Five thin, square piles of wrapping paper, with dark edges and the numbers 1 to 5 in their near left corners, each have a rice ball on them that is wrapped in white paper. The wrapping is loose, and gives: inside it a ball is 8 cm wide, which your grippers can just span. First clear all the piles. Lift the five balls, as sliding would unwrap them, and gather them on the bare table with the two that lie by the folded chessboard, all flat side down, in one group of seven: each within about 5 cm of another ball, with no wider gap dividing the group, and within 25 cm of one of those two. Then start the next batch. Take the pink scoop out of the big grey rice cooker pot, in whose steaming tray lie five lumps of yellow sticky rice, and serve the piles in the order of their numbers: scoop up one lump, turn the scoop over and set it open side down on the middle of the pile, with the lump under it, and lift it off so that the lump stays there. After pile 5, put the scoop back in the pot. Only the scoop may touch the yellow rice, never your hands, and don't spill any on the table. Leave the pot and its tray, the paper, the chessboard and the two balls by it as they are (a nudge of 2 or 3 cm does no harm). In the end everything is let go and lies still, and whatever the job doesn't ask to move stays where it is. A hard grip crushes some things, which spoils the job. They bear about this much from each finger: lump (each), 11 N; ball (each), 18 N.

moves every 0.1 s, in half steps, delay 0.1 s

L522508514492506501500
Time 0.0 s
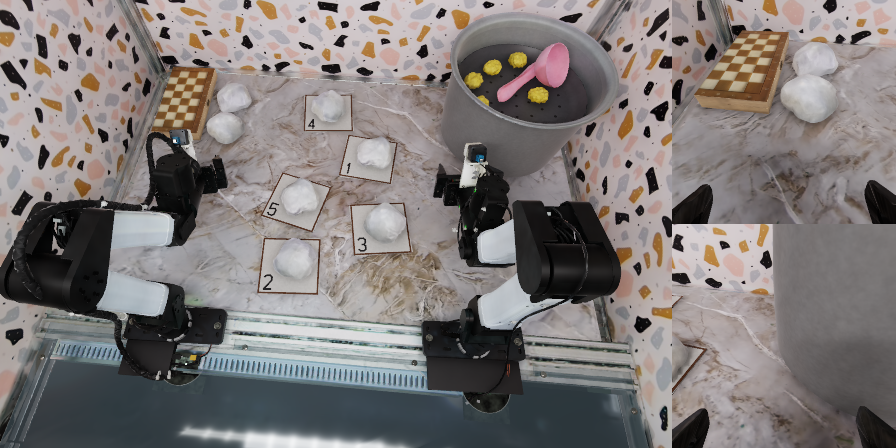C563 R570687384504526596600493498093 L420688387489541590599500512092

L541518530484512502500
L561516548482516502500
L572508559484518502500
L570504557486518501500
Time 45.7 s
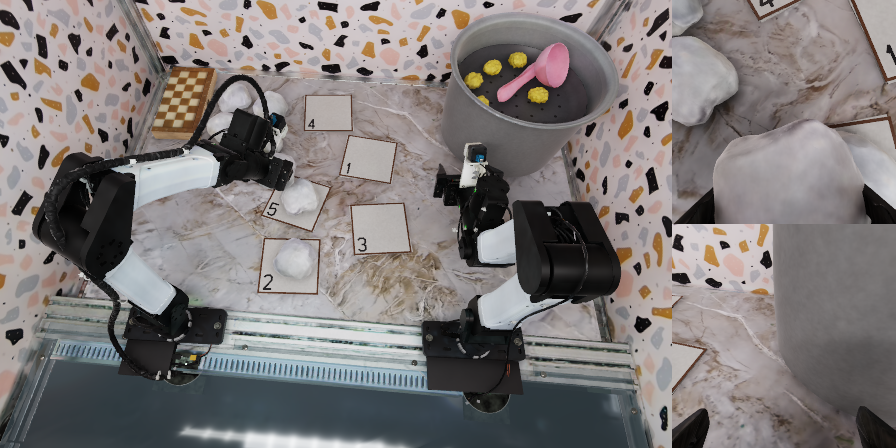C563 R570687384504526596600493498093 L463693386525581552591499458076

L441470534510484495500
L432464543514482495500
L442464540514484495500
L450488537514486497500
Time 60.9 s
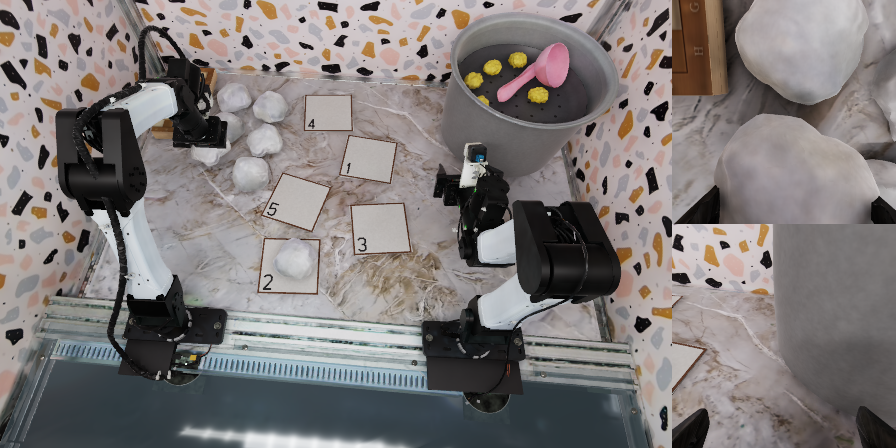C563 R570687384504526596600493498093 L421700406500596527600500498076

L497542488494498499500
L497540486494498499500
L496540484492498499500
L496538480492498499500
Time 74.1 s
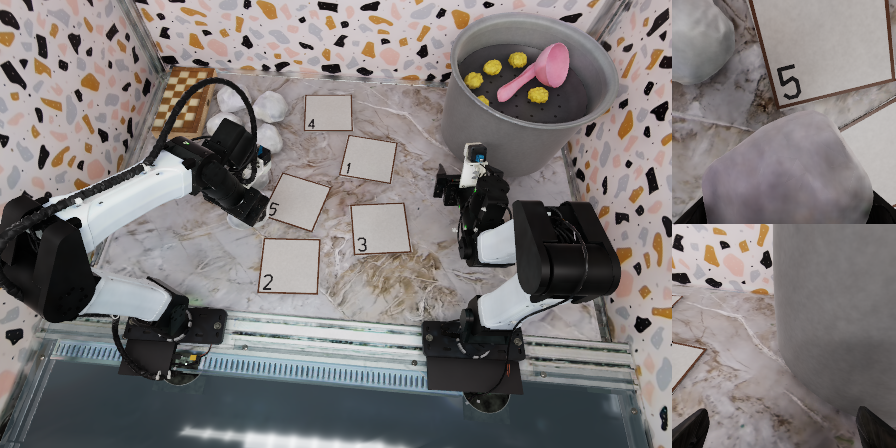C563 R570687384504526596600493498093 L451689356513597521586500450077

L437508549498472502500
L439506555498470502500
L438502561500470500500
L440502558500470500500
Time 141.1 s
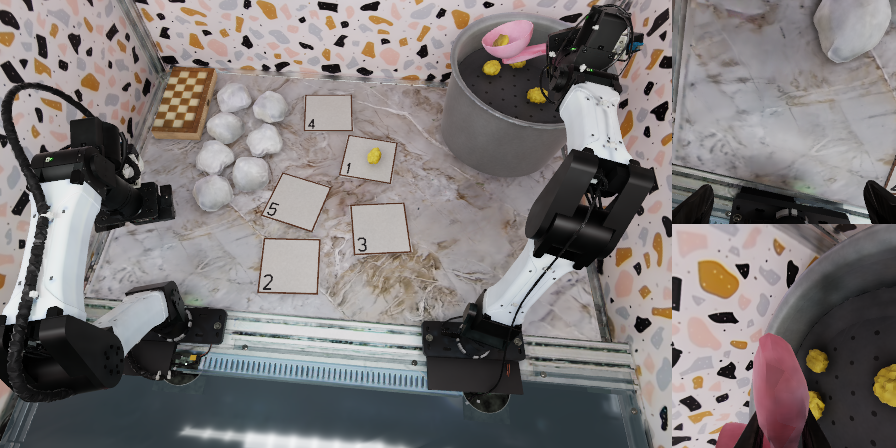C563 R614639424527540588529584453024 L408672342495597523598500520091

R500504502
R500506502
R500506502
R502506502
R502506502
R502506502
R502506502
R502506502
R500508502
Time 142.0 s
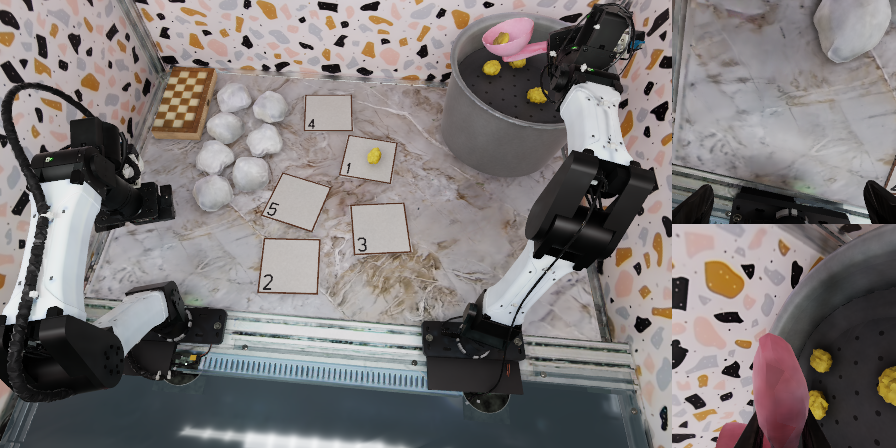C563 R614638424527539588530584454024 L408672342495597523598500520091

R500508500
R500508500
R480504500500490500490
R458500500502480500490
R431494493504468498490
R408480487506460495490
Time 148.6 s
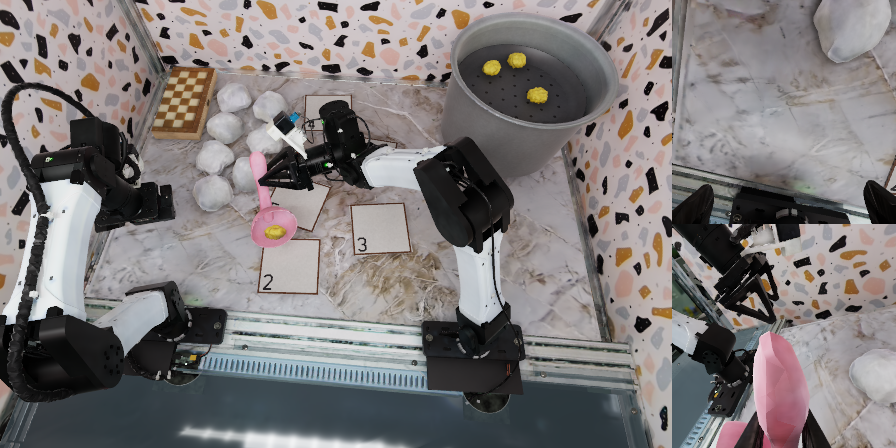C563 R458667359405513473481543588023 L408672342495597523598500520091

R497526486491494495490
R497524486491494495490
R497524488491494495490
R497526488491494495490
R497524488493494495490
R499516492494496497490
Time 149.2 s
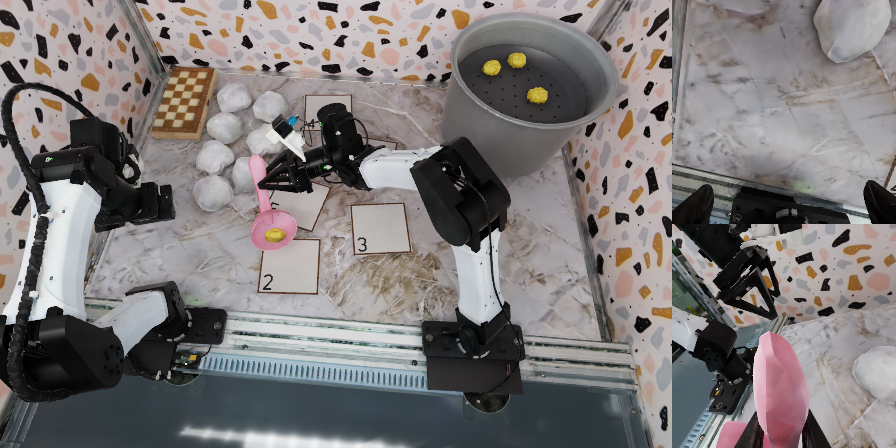C563 R458669358405514472480544588023 L408672342495597523598500520091

R501506494
hold
hold
hold
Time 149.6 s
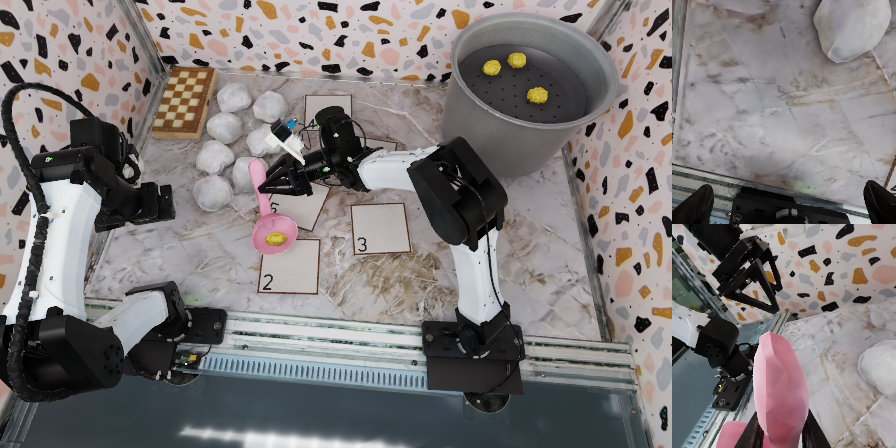C563 R458671357406514470479545587023 L408672342495597523598500520091

hold
R500502500513498509490
R498502498528496517490
R501522490536494520490
R502540484538494520490
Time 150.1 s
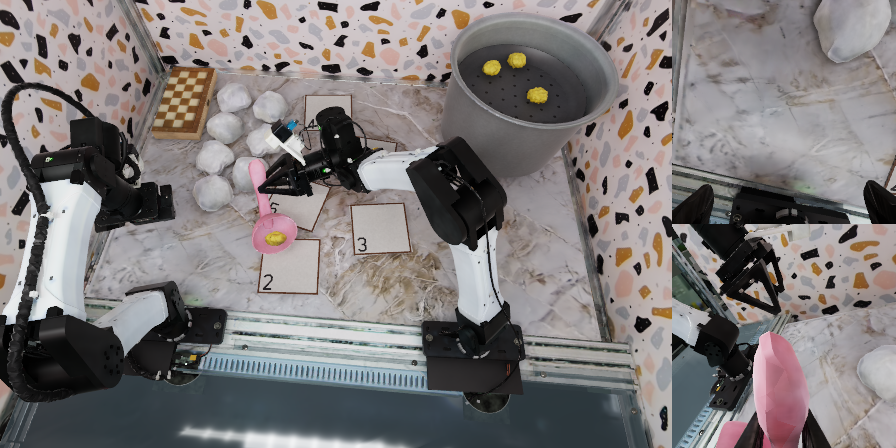C563 R458671356406513469477540588023 L408672342495597523598500520091

R506532477540492520490
R505512473542492520490
R507486471547492523490
R509472471549492527490
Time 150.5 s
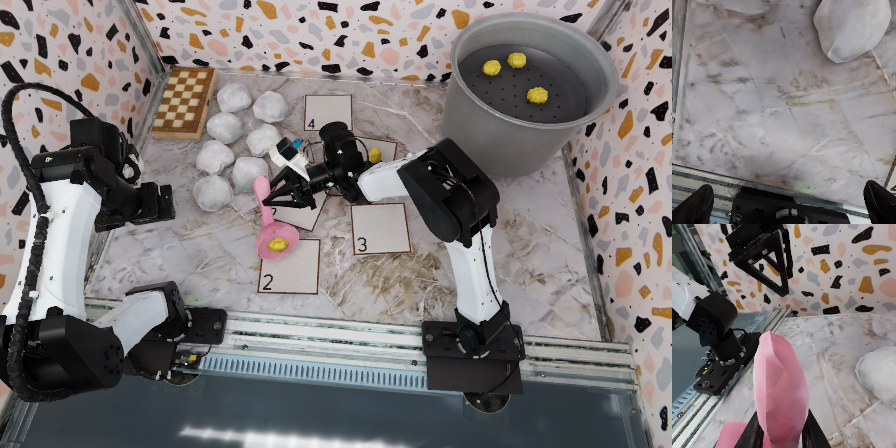C563 R459678353406511468471526592023 L408672342495597523598500520091

R513464467549492529490
R514456464551492531490
R516458462555494530490
R518460460555496530490
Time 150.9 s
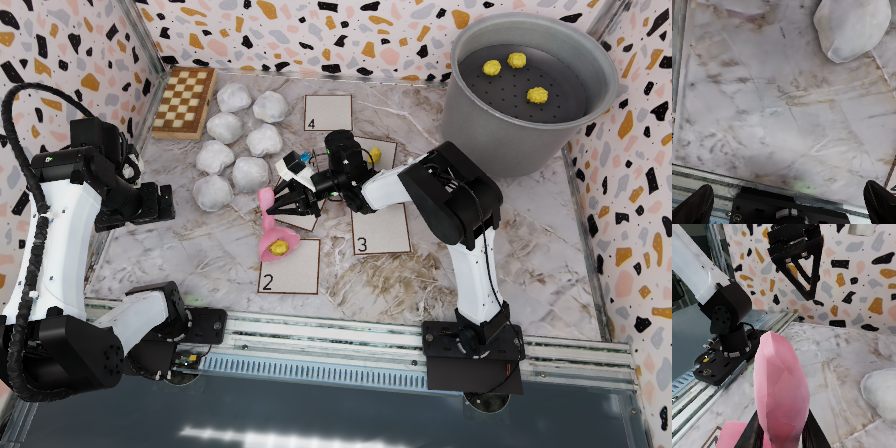C563 R461676347407507463464507593023 L408672342495597523598500520091

R520464460556496532490
R522466462556496532490
R522470462555496530490
R522474462555498530490
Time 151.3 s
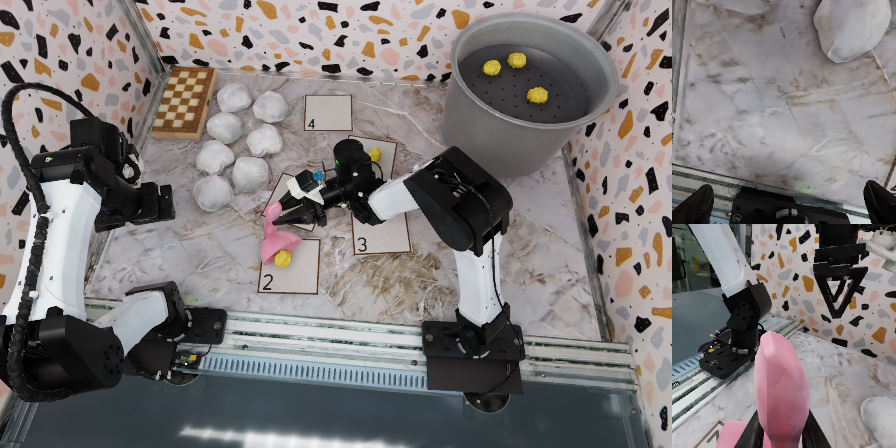C563 R465674340409504460460485590023 L408672342495597523598500520091

R524478461553500531490
R526480463553498531490
R527484465553498531490
R527486465551498531490
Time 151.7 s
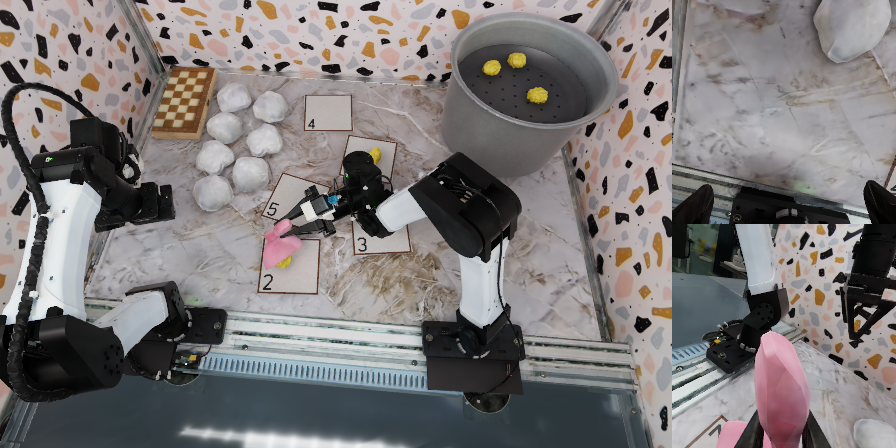C563 R469674332410503457459462583023 L408672342495597523598500520091

R529490465551498531490
R529492465551498531490
R529494467551498531490
R531496469551496531490
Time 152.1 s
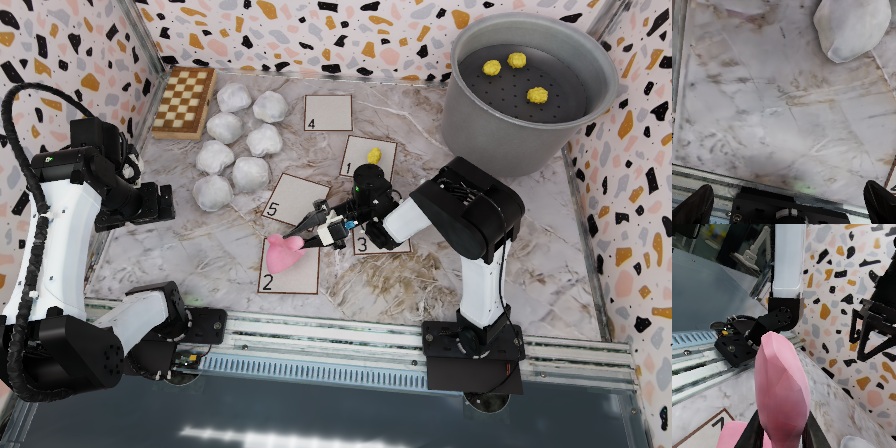C563 R474676326411501454462442572023 L408672342495597523598500520091

R531500471551496531490
R533504472549494531490
R532510475549496529490
R532518479547496527490
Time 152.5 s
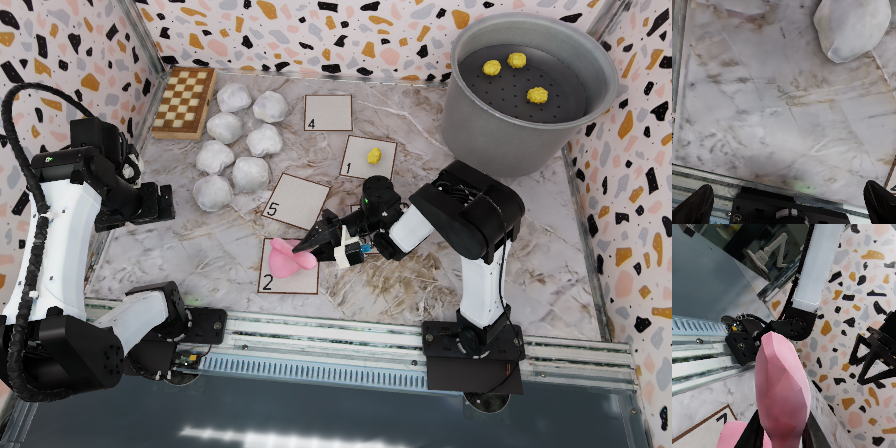C563 R478678320414501450467424556023 L408672342495597523598500520091

R529528485547498527490
R525532489545500526490
R519536488545500526490
R513534487545500526490
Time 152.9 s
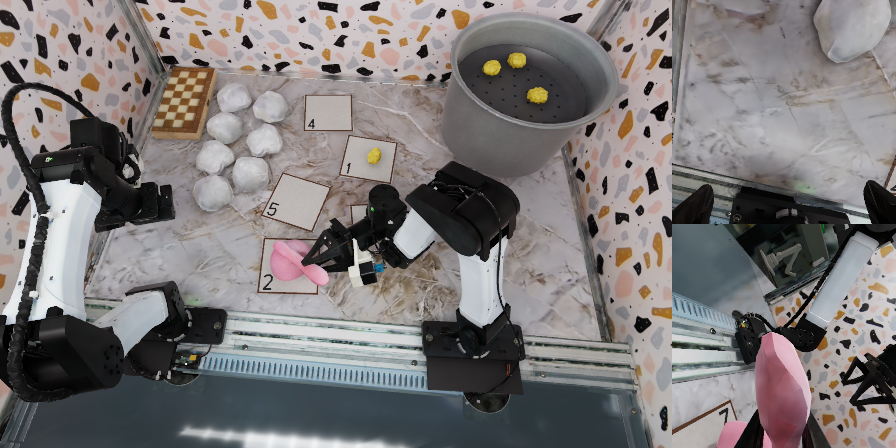C563 R482682316416501446475411538023 L408672342495597523598500520091

R509534485543500524490
R506536479538498522490
R504532481532498519490
R502528480528498515490
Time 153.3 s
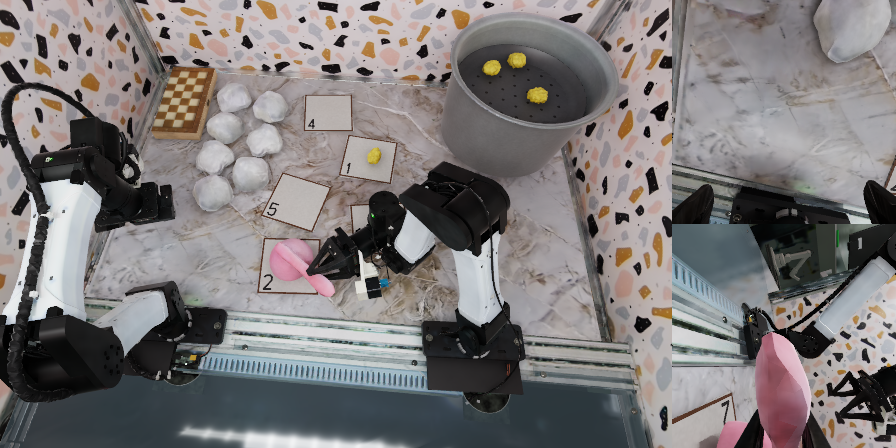C563 R484687314416502445484404521023 L408672342495597523598500520091

R502526484517500508490
R503528488508500503490
R501524494
R502516498
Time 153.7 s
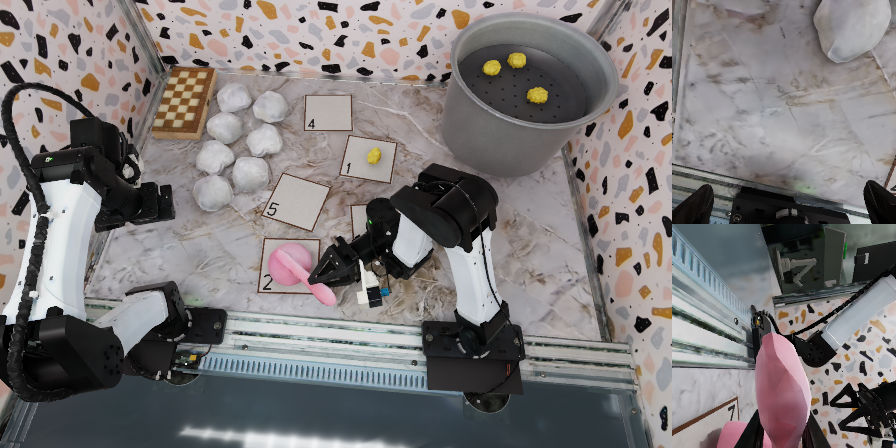C563 R484691311418503444487402514023 L408672342495597523598500520091

R500504500
hold
R500488500491504491490
R500474500478506482490
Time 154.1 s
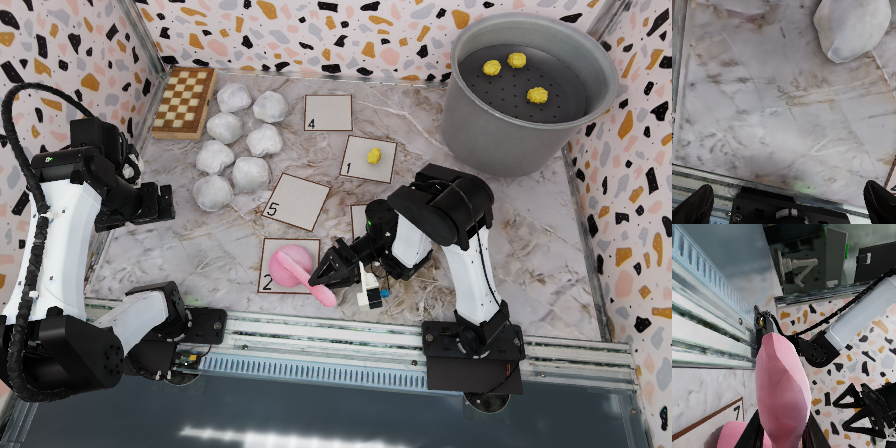C563 R484692311418503443487402513023 L408672342495597523598500520091

R496442504470508479490
R491418513466510477490
R488404515476510484490
R484398518485510493490
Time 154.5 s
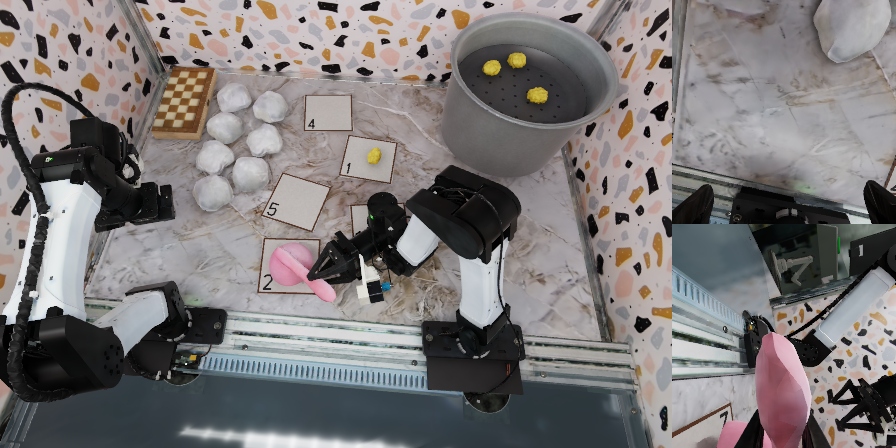C563 R484683311417503444482404522023 L408672342495597523598500520091

R486430518491508495490
R489466513491508493490
R493494511489506491490
R493498509491506493490
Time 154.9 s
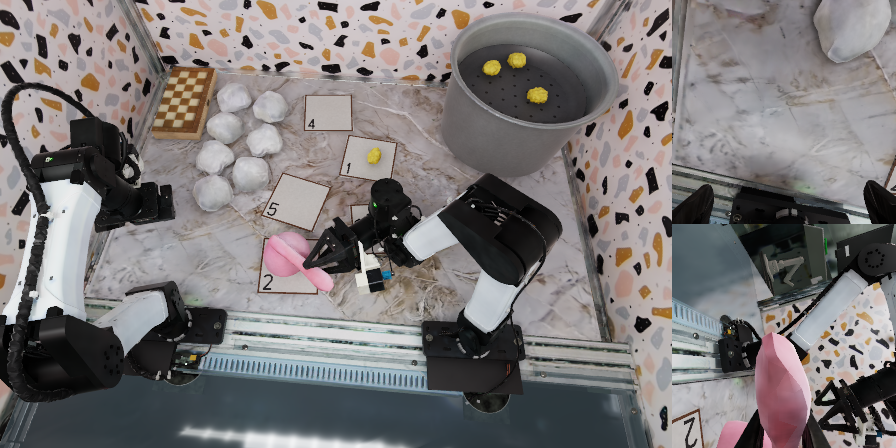C563 R483673312417502444482405525023 L408672342495597523598500520091

R493494509496506496490
R493494509498506498490
R493494509498506500490
R495492507
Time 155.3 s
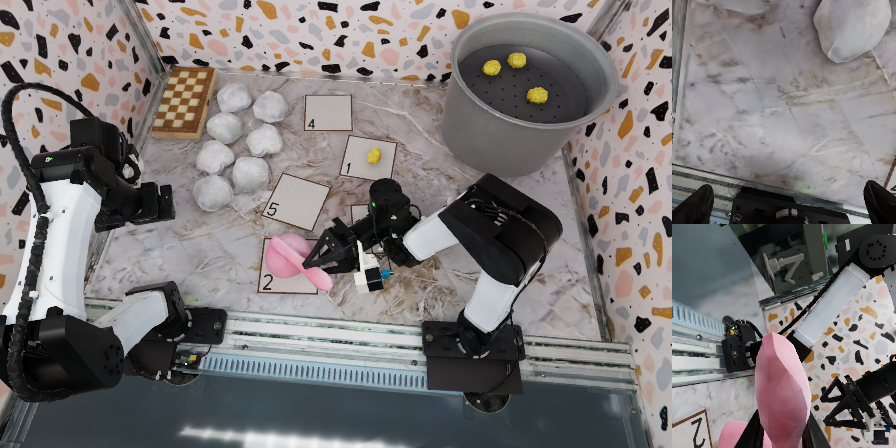C563 R483673312416502445479406528023 L408672342495597523598500520091

R496492504
R498496502
hold
hold
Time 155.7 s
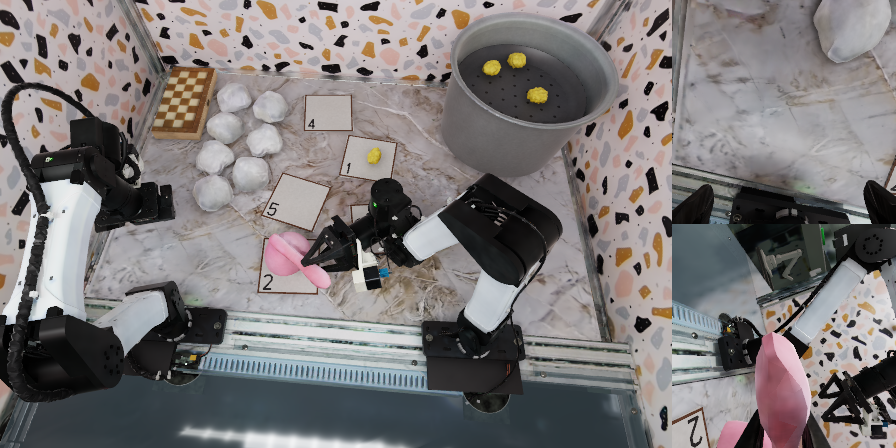C563 R482672313415502447480406529023 L408672342495597523598500520091

hold
hold
hold
R500504500
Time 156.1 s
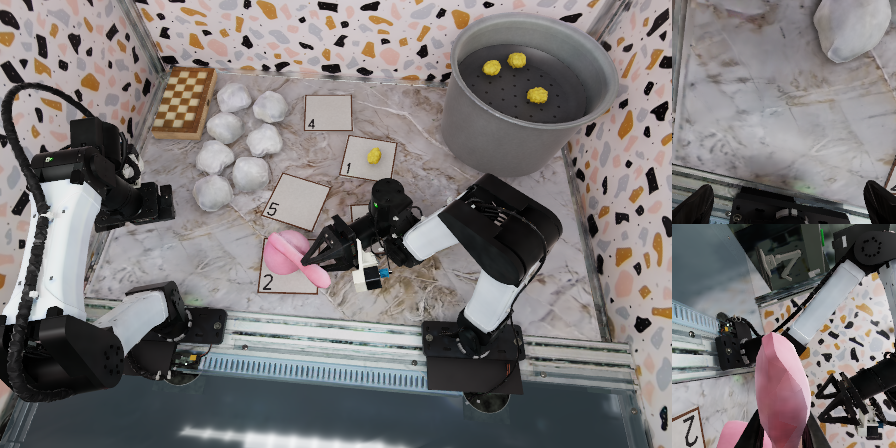C563 R482672313415501447481406528023 L408672342495597523598500520091

R500504500
R500504500
hold
hold
hold
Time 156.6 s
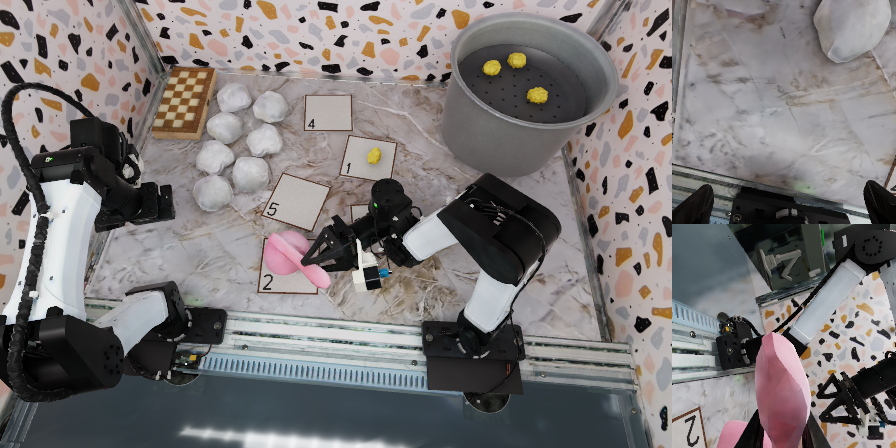C563 R482672313415501447481406528023 L408672342495597523598500520091

hold
R503490512496508498505
R505480526492516497500
R513462547488530497500
R524444562486542499500
R536430577484550504500
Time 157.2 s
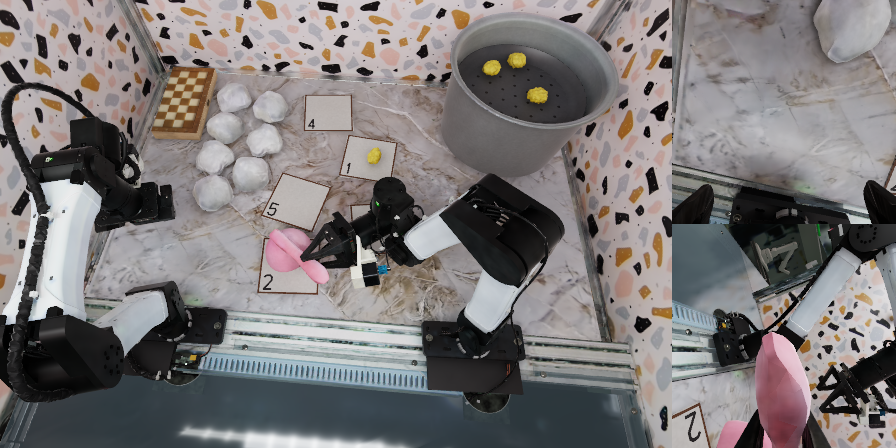C563 R482670316412501452481408533023 L408672342495597523598500520091

R542428578483554506500
R544432580479554508500
R547434582477554510500
R549436583477554512500
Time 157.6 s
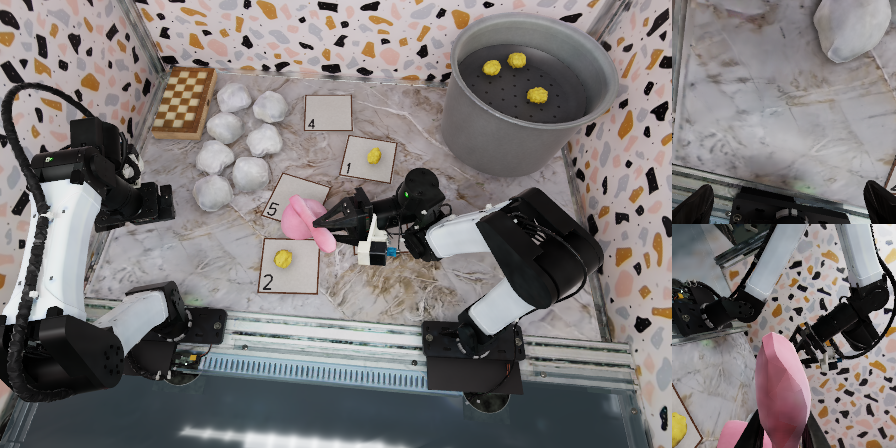C563 R488659329403496476493410543023 L408672342495597523598500520091

R553436583477556514500
R557436583478556518500
R559440582476556521500
R559446582474554521500
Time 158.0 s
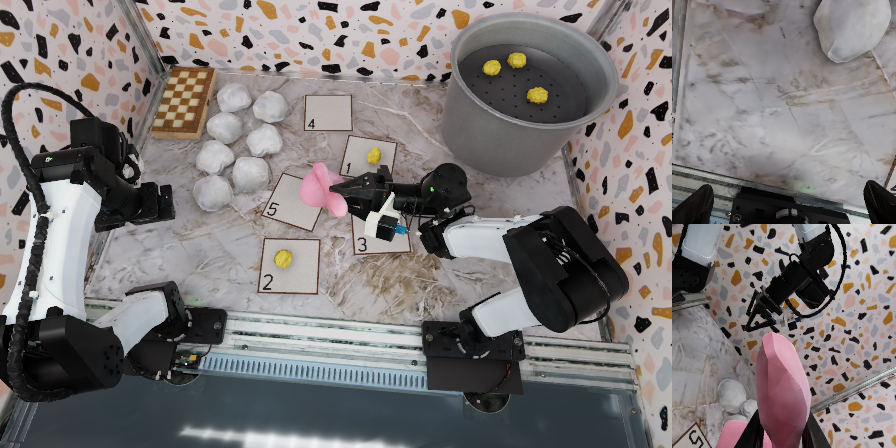C563 R495649341401488502511414550023 L408672342495597523598500520091

R561448580476552521500
R551460561482540518500
R553462561482540518500
R555458567482542520500
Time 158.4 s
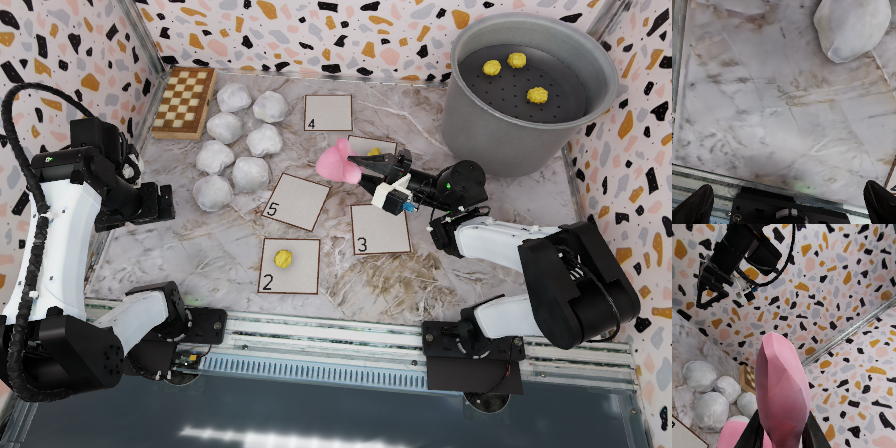C563 R502643352405482525529421554023 L408672342495597523598500520091

R550458557486538518500
R557452561488540519500
R561448564488542521500
R556454557490538519500
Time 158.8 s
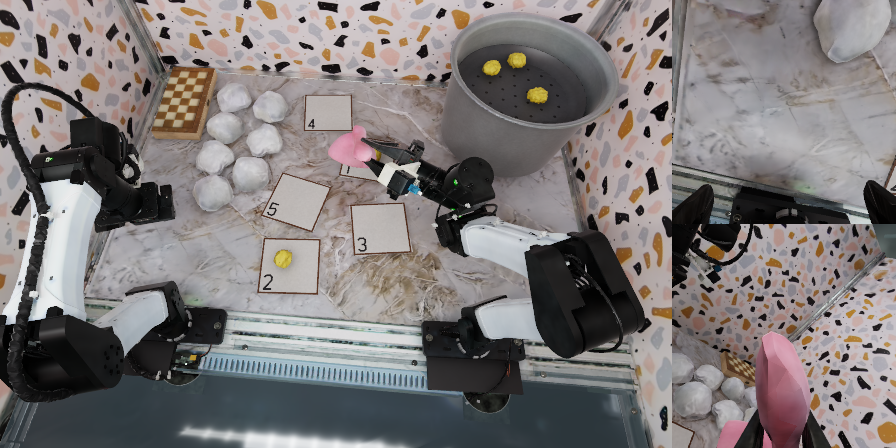C563 R508639360412478542543428555023 L408672342495597523598500520091

R560450558490540519500
R565448562488542521500
R560452554492538519500
R566452556490540521500
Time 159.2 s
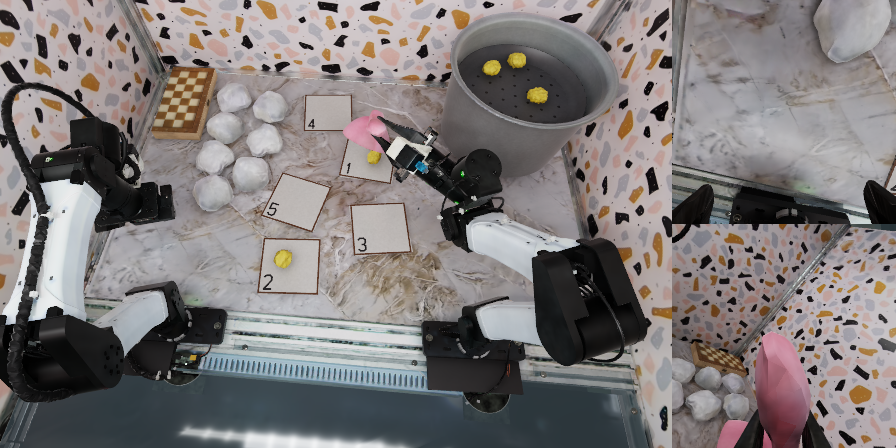C563 R515634369422475557558436551023 L408672342495597523598500520091

R572452557490542523500
R565454548492538521500
R571448549494540521500
R576446551492542523500
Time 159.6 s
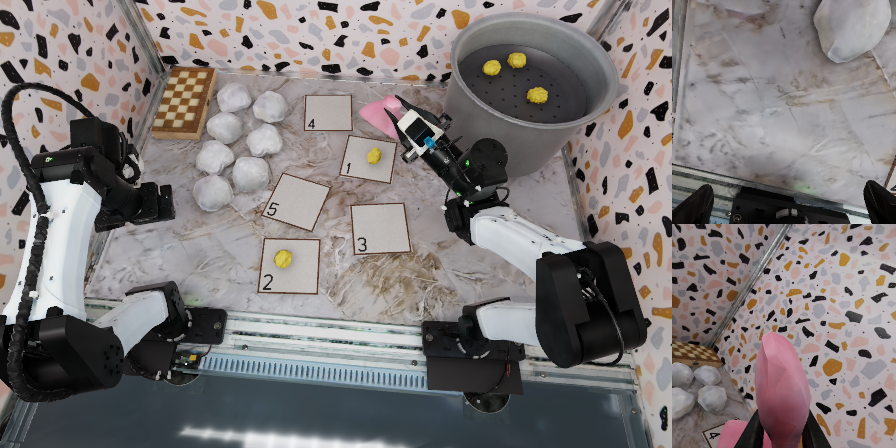C563 R522630378435474571570444544023 L408672342495597523598500520091

R567452543494536521500
R573450545494540523500
R579452546492542523500
R570456539494538519500
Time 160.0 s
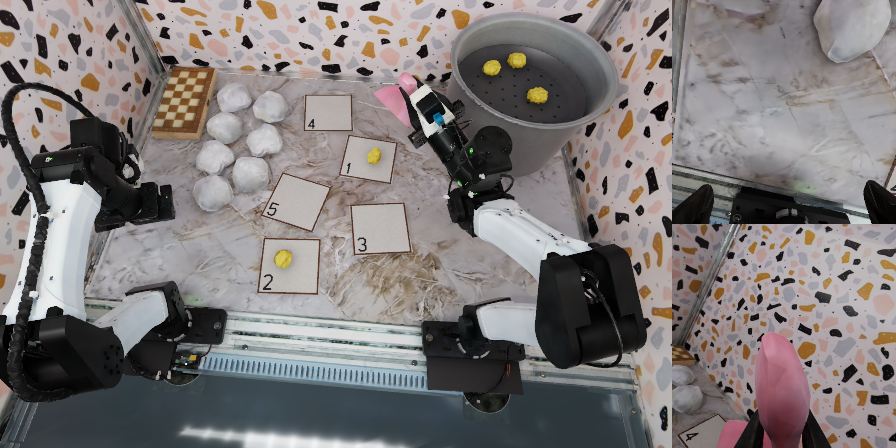C563 R530626385449474582581453535023 L408672342495597523598500520091

R577456542494540521500
R581460546490542523500
R570466537494536519500
R577468540492540521500
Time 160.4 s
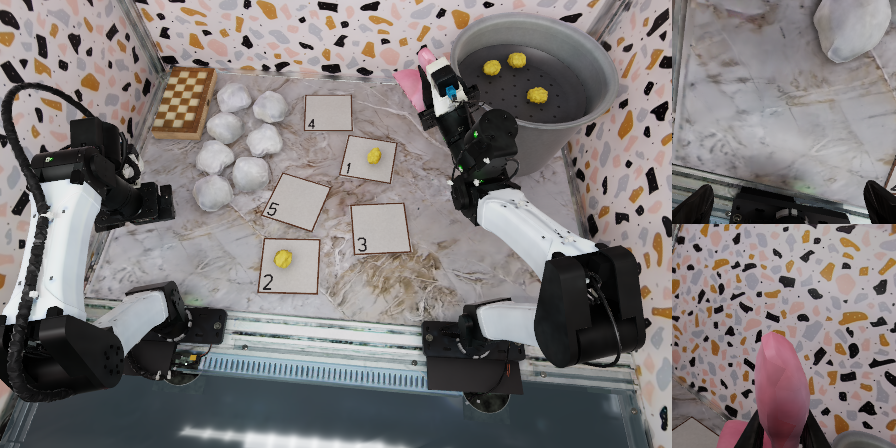C563 R538621392466474591590462523023 L408672342495597523598500520091

R583474544490544523500
R572476535492536519500
R580472536492540521500
R586472537492542523500
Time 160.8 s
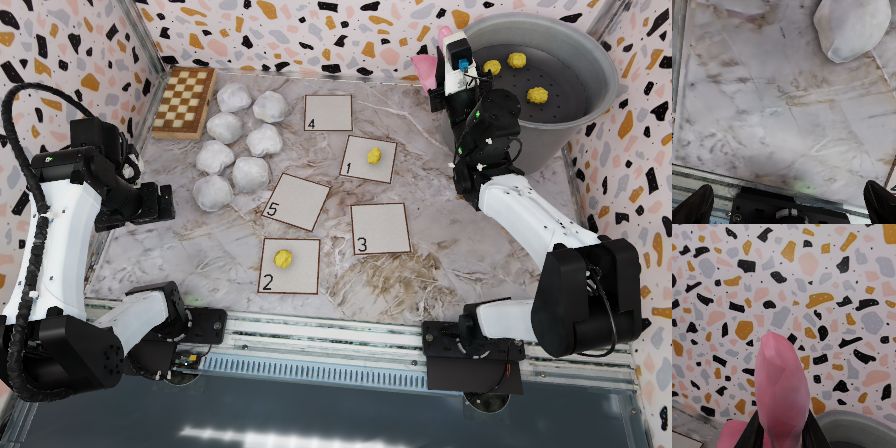C563 R547618399484478596595470509023 L408672342495597523598500520091

R572474531494536519500
R578480534494538521500
R586484535492542521500
R573482527496536517500
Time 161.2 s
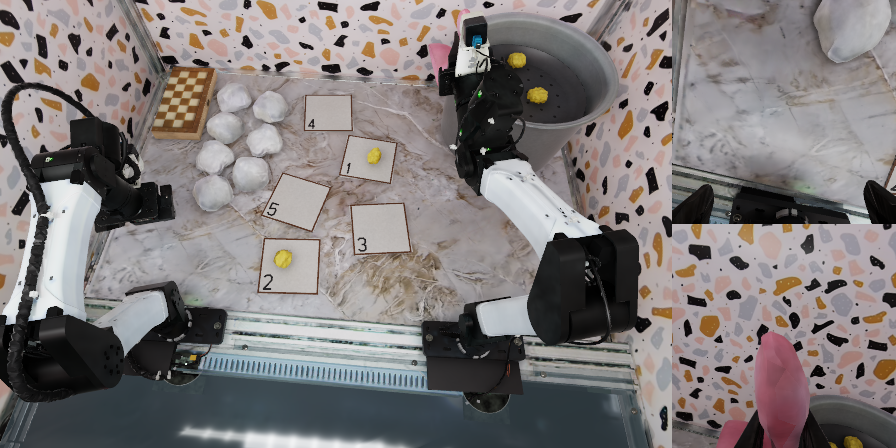C563 R556616405501482598598479495023 L408672342495597523598500520091

R581484528494538519500
R585486527494542521500
R598490538493548525500
R604498537491552525500
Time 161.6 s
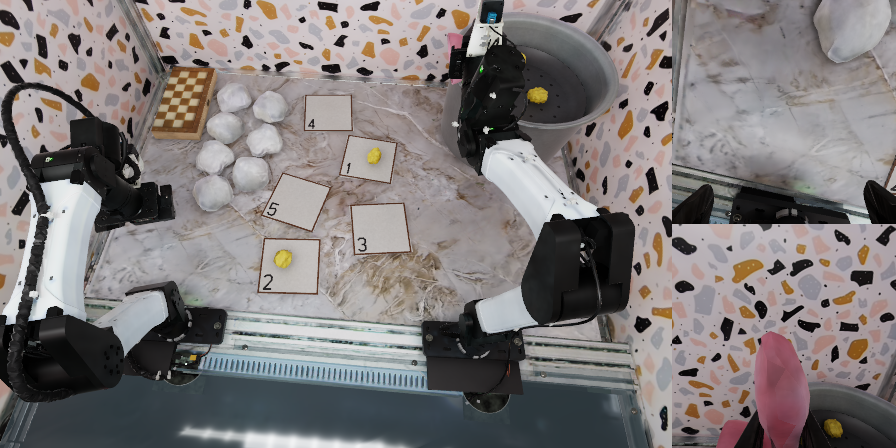C563 R566615412520489597597486479023 L408672342495597523598500520091

R583504522492540519500
R582508518492540519500
R586510519492542519500
R576502516496536517500
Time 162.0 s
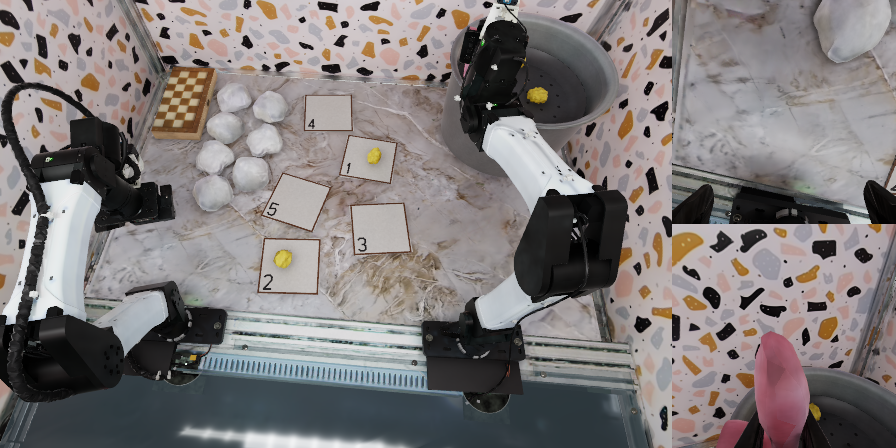C563 R577618418539498592592493461023 L408672342495597523598500520091

R582510518496538517500
R586518517494542517500
R574510515495536515500
R580516514495540515500
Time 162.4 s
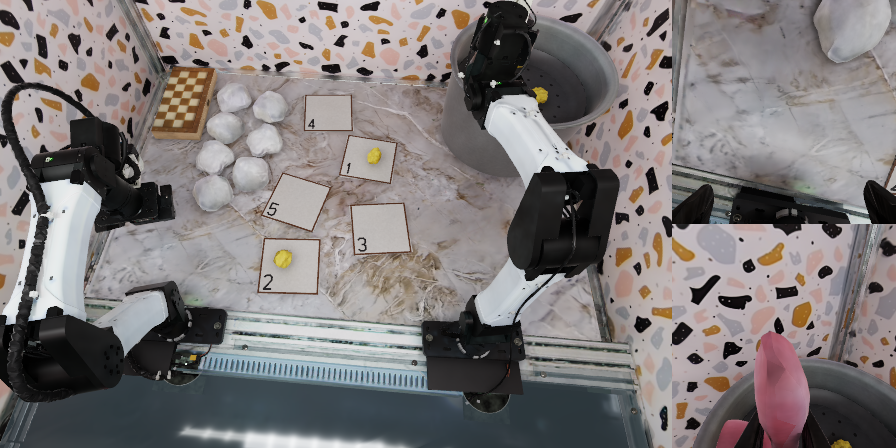C563 R587621423554505584584497446023 L408672342495597523598500520091

R586522511493542515500
R577512510497538512500
R577518506495536513500
R570520501495534511500
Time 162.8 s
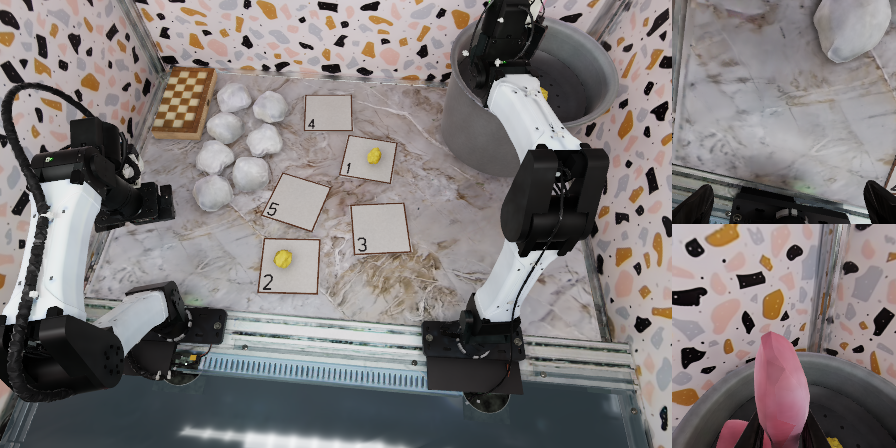C563 R597625427567513574574499433023 L408672342495597523598500520091

R565514503497532510500
R561514502499530508500
R546508495499522506500
R540502496502518504500
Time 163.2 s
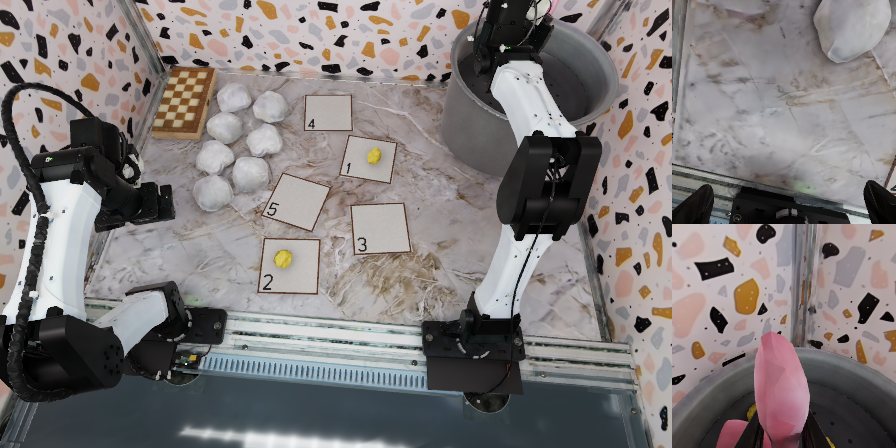C563 R604629429574518564565500424023 L408672342495597523598500520091

R536494496504516502500
R536488500506514501500
R538490502506514499500
R538492502504514500500
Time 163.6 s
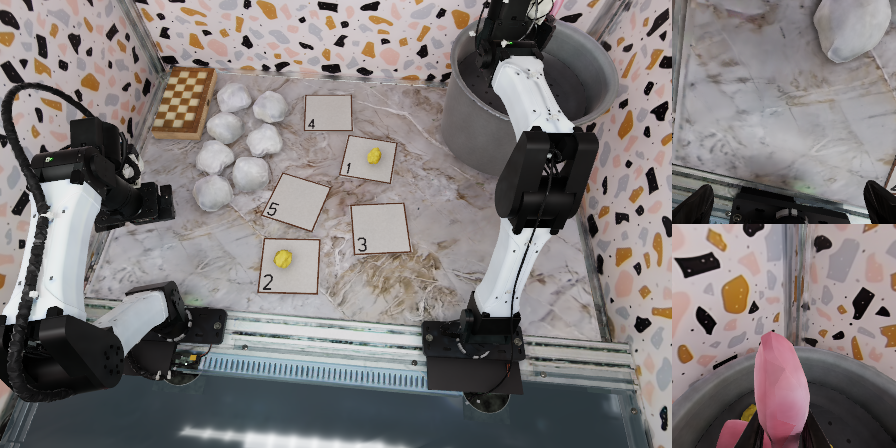C563 R607630431577520561562501422023 L408672342495597523598500520091

R536492502504514500500
R534492502504514502500
R530490497504512500500
R525490493504510500500
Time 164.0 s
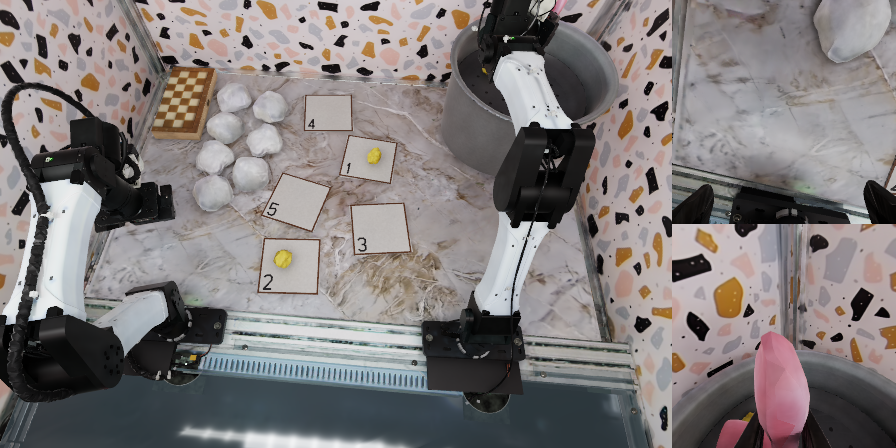C563 R609630433579520559560502420023 L408672342495597523598500520091

R523492490504508500500
R521490490504508500500
R521490490504508500500
R521490490504508500500
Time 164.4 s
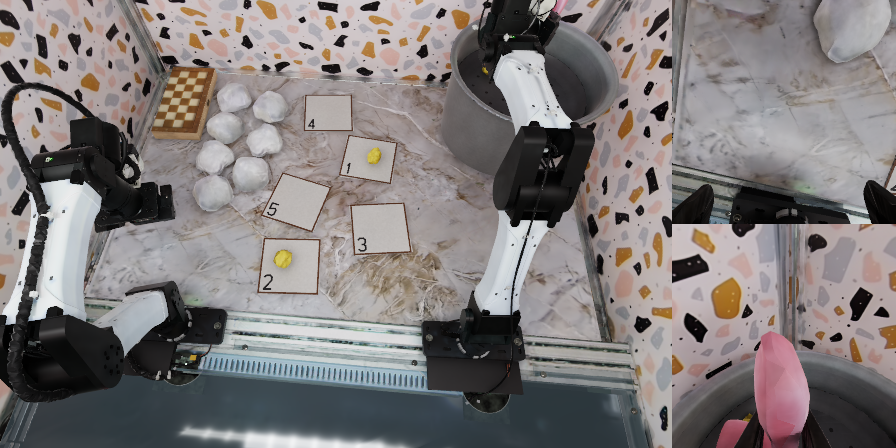C563 R610630433579520558559502419023 L408672342495597523598500520091

R519490492504506500500
R512490495
R504490498
R498492500
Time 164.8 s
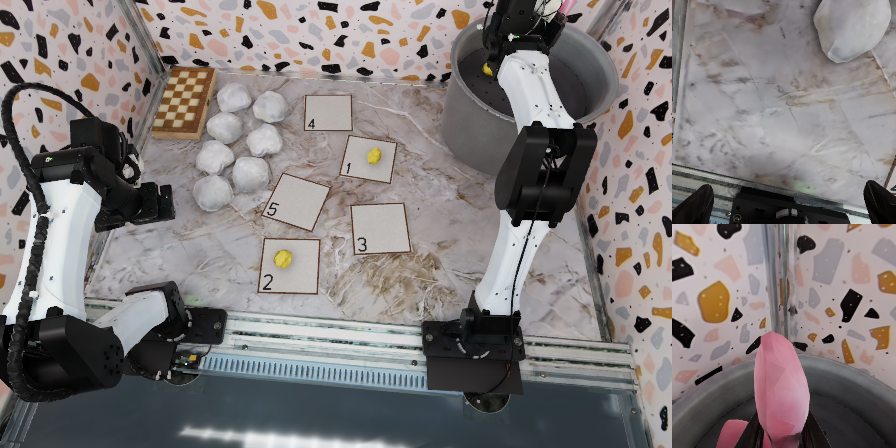C563 R613630431581520556556503417023 L408672342495597523598500520091

R498492500
R498494500
R498494502
R498494500
R498494500
R498496500
hold
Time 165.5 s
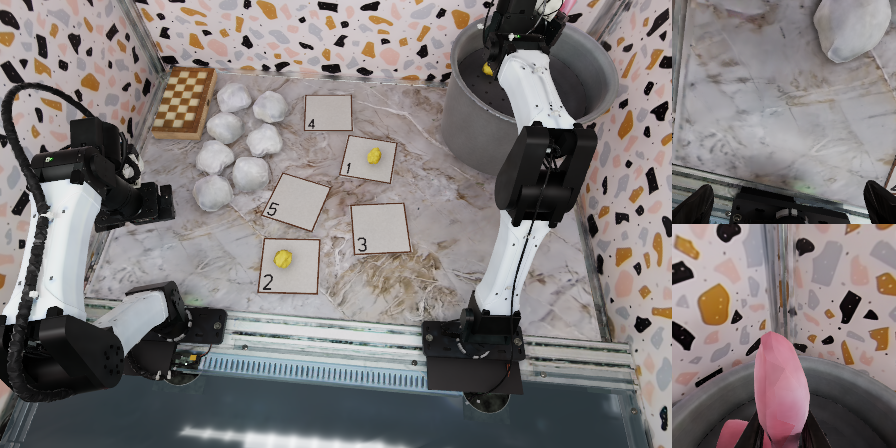C563 R613629431581519556556503417023 L408672342495597523598500520091

hold
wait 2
R500518502502502502490
R500536504504504504490
R502564504500504504490
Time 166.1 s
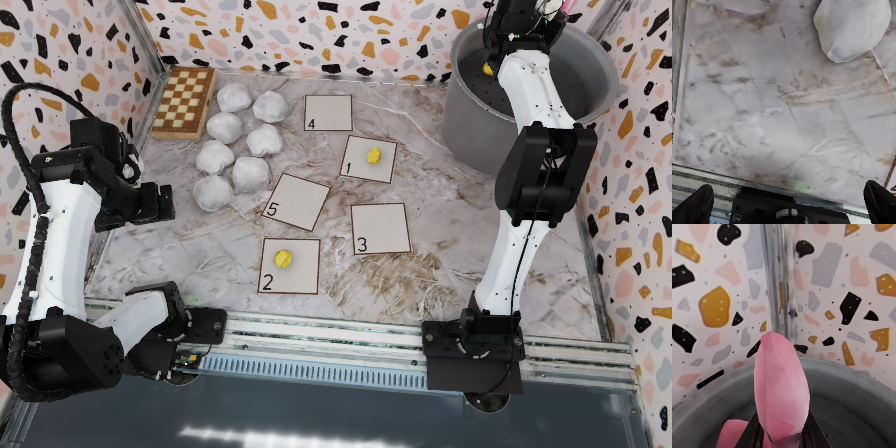C563 R613629432581518556556505417023 L408672342495597523598500520091

R503588506494504503490
R502590504490504501490
R502580502488502501490
R493564511488504501490
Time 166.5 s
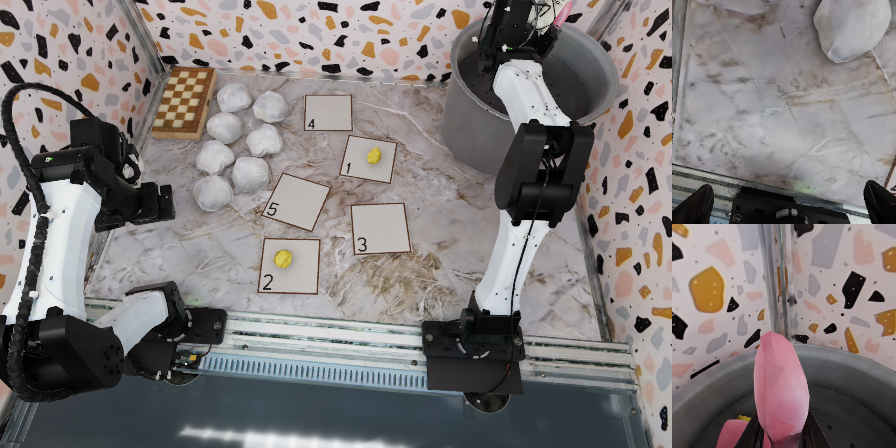C563 R613637432581519555555505417023 L408672342495597523598500520091

R482552518488504501490
R471538533494498501490
R460526540498492500490
R452524539498492500490
